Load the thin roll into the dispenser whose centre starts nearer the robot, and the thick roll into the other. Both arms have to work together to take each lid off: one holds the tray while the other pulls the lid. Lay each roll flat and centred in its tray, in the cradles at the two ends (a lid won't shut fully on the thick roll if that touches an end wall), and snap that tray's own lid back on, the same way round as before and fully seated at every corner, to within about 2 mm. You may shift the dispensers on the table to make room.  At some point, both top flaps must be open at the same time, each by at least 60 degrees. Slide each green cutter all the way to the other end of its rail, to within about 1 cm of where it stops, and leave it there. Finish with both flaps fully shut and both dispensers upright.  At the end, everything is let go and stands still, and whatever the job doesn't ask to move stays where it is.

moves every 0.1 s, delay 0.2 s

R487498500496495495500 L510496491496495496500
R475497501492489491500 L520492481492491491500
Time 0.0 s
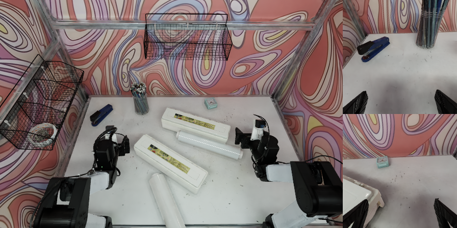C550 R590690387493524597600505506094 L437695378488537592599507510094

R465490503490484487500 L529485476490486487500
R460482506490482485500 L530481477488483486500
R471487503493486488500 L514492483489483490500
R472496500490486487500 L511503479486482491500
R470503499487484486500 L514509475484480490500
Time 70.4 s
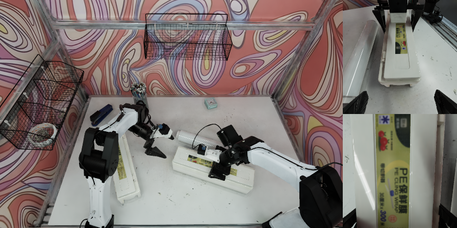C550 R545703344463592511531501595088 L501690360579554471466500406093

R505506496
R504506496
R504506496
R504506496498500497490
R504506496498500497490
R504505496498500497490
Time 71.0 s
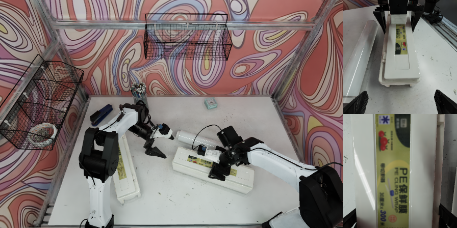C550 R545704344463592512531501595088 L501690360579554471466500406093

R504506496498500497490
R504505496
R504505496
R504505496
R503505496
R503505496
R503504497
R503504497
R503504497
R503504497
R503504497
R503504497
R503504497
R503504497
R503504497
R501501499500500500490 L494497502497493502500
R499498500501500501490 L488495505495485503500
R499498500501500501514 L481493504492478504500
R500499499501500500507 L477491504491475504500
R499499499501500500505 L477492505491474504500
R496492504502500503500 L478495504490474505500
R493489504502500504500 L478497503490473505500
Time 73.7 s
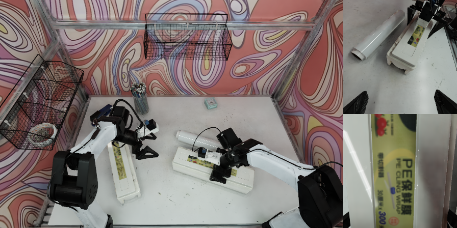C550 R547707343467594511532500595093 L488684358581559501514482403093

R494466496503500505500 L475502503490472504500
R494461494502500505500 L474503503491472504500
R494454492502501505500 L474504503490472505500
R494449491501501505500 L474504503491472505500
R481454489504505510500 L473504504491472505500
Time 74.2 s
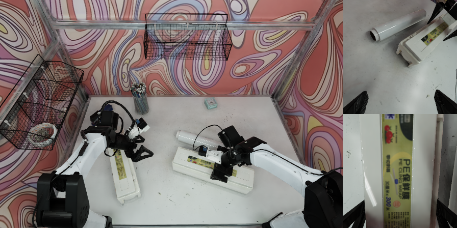C550 R547701343467593512531499595094 L479683357574565519546473415093

R469462491506509514500 L472506503491472505500
R462473486508513518500 L472507503491472505500
R461480486510516520500 L472508503491472505500
R464486485512519521500 L471508502491471505500
R463484488514521523500 L471508502491471506500
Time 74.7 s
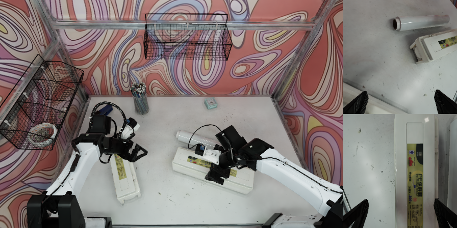C550 R539688337459590517533497594094 L469682356561572533571468438093

R462484490515522525500 L470509501490471506500
R462485492516524527500 L470510500490471506500
R462487494516524528500 L471512499490471505500
R462487495515525529500 L472512498490472505500
R470480504513522526500 L478510499493478504500
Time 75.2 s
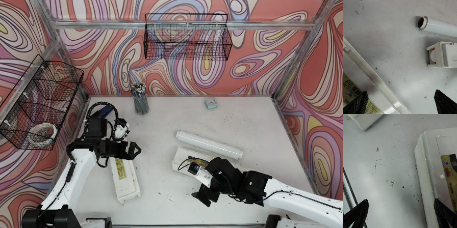C550 R526692321447578533546494589094 L460683355542580542590468470093

R470481504512522526500 L479509500493479505500
R470486501512522526500 L479509500493478505500
R473491497510520524500 L481508500494480505500
R476494496509518523500 L482506501495482504500
R479488501508518524500 L483505502496484504500
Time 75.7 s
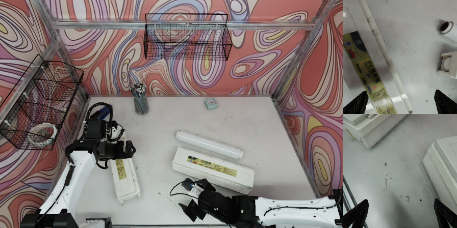C550 R516697313441563551559490580094 L453686353527586542596471498093

R480488501507517524500 L485504502497486504500
R483488500506514522500 L487503503498488504500
R485486502505513520500 L488502504499490503500
R488485503504512519500 L490501505499491503500
R490484503503510516500 L492501505500493503500
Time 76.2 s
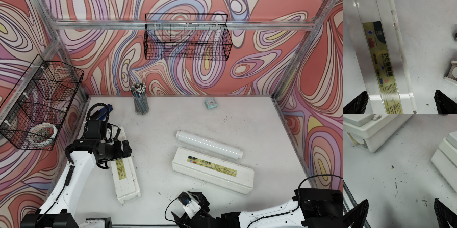C550 R511703308441552562568491573094 L448688352518590540595474515093

R493484505502508514500 L491501505499492503500
R495484506502507512500 L488501506499490503500
R496485506501506511500 L487502506498488504500
R497487505501505509500 L486502506498487504500
R497488505501505508500 L487502506498488504500
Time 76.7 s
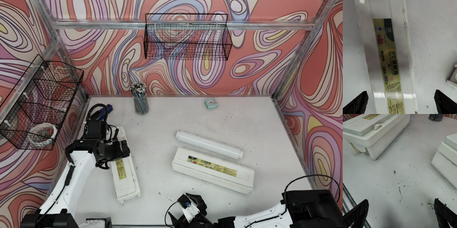C550 R509703307440545566572494569094 L447688351515591539594475522093

R497488505501504508500 L489501506499491503500
R498490504500503506500 L492500507500494503500
R498493503500502505500 L494500507500496503500
R499496502 L495500507501497502500
R500497501 L495500508501498502500
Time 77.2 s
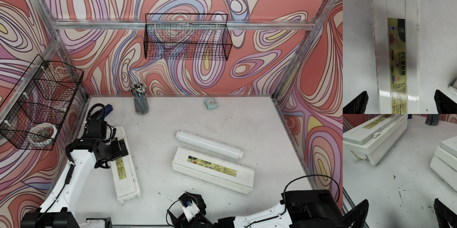C550 R508700308440541569575498566094 L444689351509592538592478533093

L496500507
L498499506
L499498505
L500498503
L500499502
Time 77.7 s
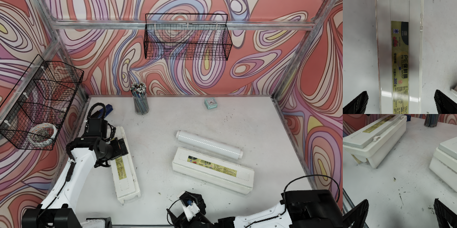C550 R508699308440539569575500566094 L443689352506593537592480534093

hold
hold
hold
hold
L499505500501500497500
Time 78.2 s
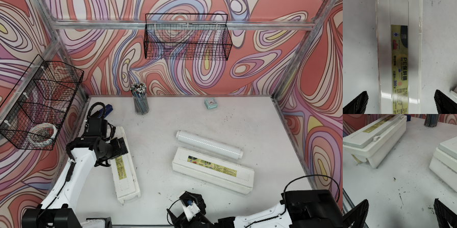C550 R508699308440539569575500566094 L443689353506592539592480534093

L498509501502501495500
L498517500502501494500
L499525498501502494500
L502528497500503496500
L502526499501503497500
L506521501501503498500
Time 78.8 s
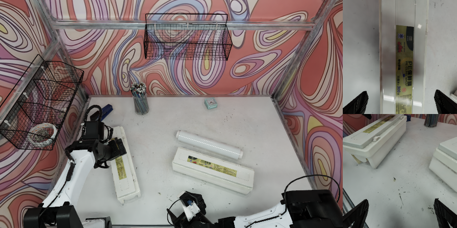C550 R508699308440539569575500566094 L441692354509591540590476536093

L508518501
L513512501500503500500
L515510501499502501500
L513509499
L506512497496500505500
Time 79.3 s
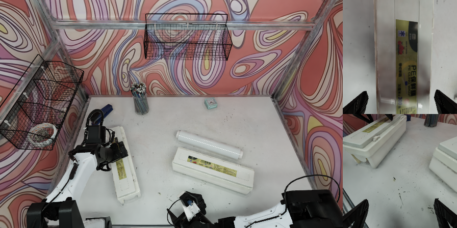C550 R508699308440540569575500566094 L442698354511590542590473535093

L501514496494499509500
L501513496495499509500
L499512496495499510500
L498510496495499512500
L497509497495499511500
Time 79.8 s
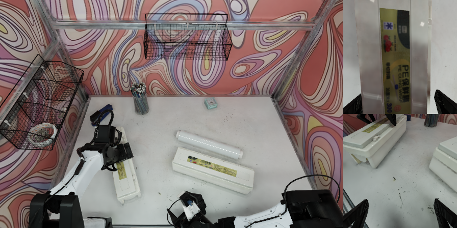C550 R508699308440540569575500566094 L446701355505592538592481533093

L498508497495499512500
L499507497495498513500
L499506496495498510500
L498504496496498507500
L498503495497499503500
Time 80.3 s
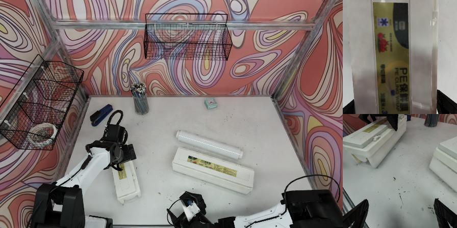C550 R508699308440540569575500566094 L446704355492594534594496534093

L498502495498499502500
L499502495
L499502495
L500502495
L500502496
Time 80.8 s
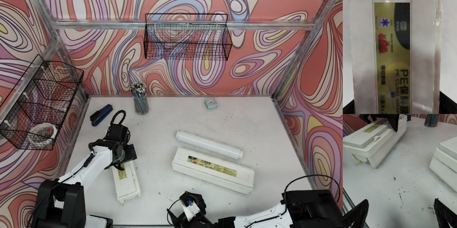C550 R508699308440540569575500566094 L446704355489594533594499535093

L500502497
L500501498
hold
hold
hold
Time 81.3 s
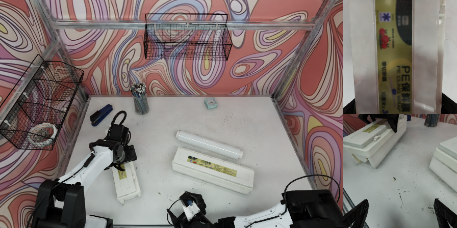C550 R508699308440540569575500566094 L446705354488594532594500535093

hold
R487500492 L500501500500501500483
R474500484 L500501500500500500483
R466500480 L500501500500500500488
R475500487 L500501500500500500489
R491502497500503499500 L500501500500500500489
R501503503501504499500 L499493497
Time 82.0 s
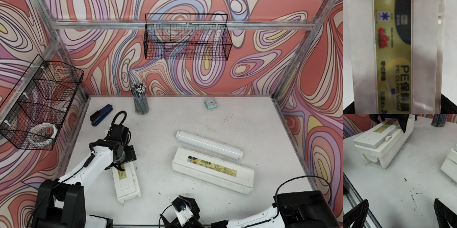C550 R500699303437540567573501568094 L446705354488594532594500535088

R501502503501503499500 L499486494
R499501502501503500500 L500478493
R499501502501503500500 L501471493500499500490
R499501502 L515474491501492500490
R499500501 L529478490503484499490
